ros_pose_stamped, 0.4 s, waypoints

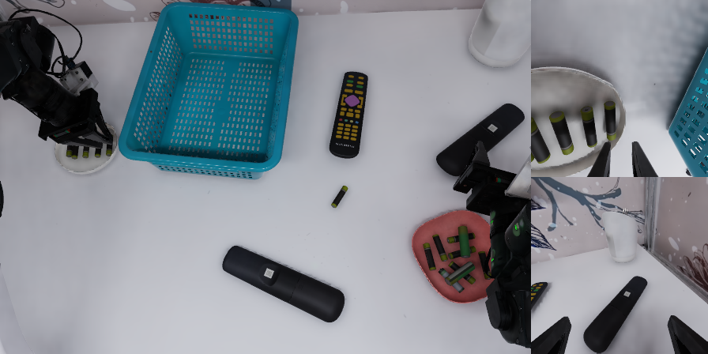R 365 -343 127, 96 -23 -16, -25 -96 -10, 87. L 448 313 42, 1 -35 -94, 12 -93 35, 17. Camera 10 -15 724, 47 4 -88, 3 -100 -3
right_pose: {position: {x: 0.3646, y: -0.3429, z: 0.1269}, orientation: {x: 0.752, y: -0.127, z: 0.645, w: 0.046}}
right_gripper: {position: 0.0868}
left_pose: {position: {x: 0.4476, y: 0.3127, z: 0.0420}, orientation: {x: 0.982, y: 0.059, z: -0.008, w: 0.178}}
left_gripper: {position: 0.0166}

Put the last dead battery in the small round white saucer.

right_pose: {position: {x: 0.3647, y: -0.3430, z: 0.1272}, orientation: {x: 0.751, y: -0.128, z: 0.646, w: 0.046}}
left_pose: {position: {x: 0.4156, y: 0.2709, z: 0.1855}, orientation: {x: 0.984, y: 0.012, z: 0.077, w: 0.162}}
left_gripper: {position: 0.0345}
